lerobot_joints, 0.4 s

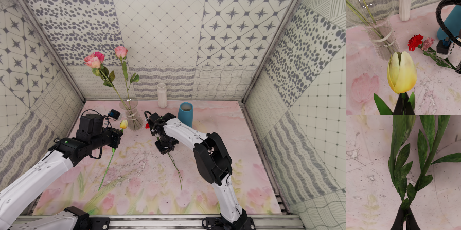R joints 40 125 105 -70 1 7, 319 -36 56, -3 -2 -100, 54 -84 0, 6. L joints -20 70 57 -29 2 3, 336 177 200, 67 -30 -68, -41 -91 0, 2. Camera -46 -60 800, 63 0 -77, 0 -100 1
{"right_j1.pos": 40.3, "right_j2.pos": 125.3, "right_j3.pos": 104.7, "right_j4.pos": -70.5, "right_j5.pos": 0.6, "right_j6.pos": 7.0, "right_grip.pos": 6, "left_j1.pos": -19.9, "left_j2.pos": 69.9, "left_j3.pos": 56.7, "left_j4.pos": -29.1, "left_j5.pos": 2.2, "left_j6.pos": 3.4, "left_grip.pos": 2}

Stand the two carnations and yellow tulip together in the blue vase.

{"right_j1.pos": 40.3, "right_j2.pos": 123.1, "right_j3.pos": 105.7, "right_j4.pos": -71.8, "right_j5.pos": 0.8, "right_j6.pos": 7.0, "right_grip.pos": 0, "left_j1.pos": -19.9, "left_j2.pos": 69.9, "left_j3.pos": 56.7, "left_j4.pos": -29.1, "left_j5.pos": 2.2, "left_j6.pos": 3.4, "left_grip.pos": 0}
